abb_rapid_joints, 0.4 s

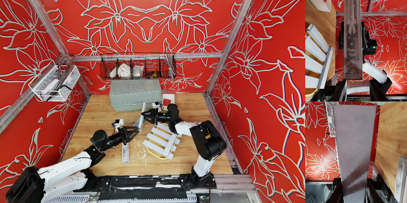R joints 24 98 46 50 -58 90, 321 -4 227, 13 99 -1, -3 -1 -100, 32. L joints -39 58 18 40 26 -90, 214 36 237, 43 -90 -1, 0 -1 100, 34. Camera -134 -63 859, 67 0 -74, -3 -100 -3
T_ROB_R: MoveAbsJ [24.2,97.6,45.8,49.7,-58.5,89.9], vmax, fine, tool0;
T_ROB_R: g_MoveTo 32.2;
T_ROB_L: MoveAbsJ [-38.8,58.2,18.4,40.1,25.9,-90.2], vmax, fine, tool0;
T_ROB_L: g_MoveTo 33.8;

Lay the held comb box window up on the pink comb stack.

T_ROB_R: MoveAbsJ [23.9,97.7,46.1,49.7,-56.6,89.7], vmax, fine, tool0;
T_ROB_R: g_MoveTo 25.5;
T_ROB_L: MoveAbsJ [-27.8,67.4,21.0,45.9,37.3,-90.7], vmax, fine, tool0;
T_ROB_L: g_MoveTo 65.8;
